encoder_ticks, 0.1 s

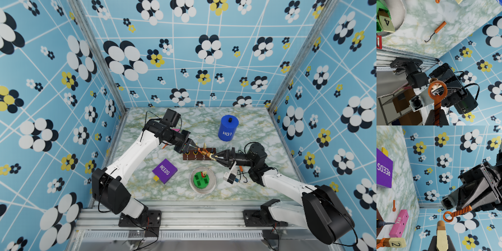R joints 23 70 24 42 -60 -91, 221 -53 225, 12 99 -3, 4 2 100, 8. L joints -29 87 84 -57 46 -90, 249 30 263, -5 -79 -61, 76 -43 49, 6. Camera -116 65 884, 62 0 -78, 0 -100 -1
2310,2843,2320,2531,1363,1012,8,1723,3041,3002,1403,2573,1024,6

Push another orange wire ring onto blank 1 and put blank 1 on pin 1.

2315,2825,2328,2535,1367,1011,0,1725,3043,3006,1408,2583,1026,0
